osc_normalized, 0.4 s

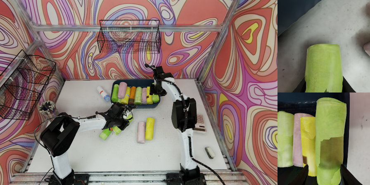R 513 -176 99, 31 13 -94, 0 -99 -14, 55. L 338 26 21, 40 -37 -84, -67 -74 0, 42. Camera -119 -61 885, 63 0 -77, -1 -100 0

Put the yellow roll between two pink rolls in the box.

[-0.263, 0.006, 0.282, 0.058, -0.186, -0.123, -0.21, -0.076, 0.063, 0.181, 0.039, 0.070, 0.079, 1.00]
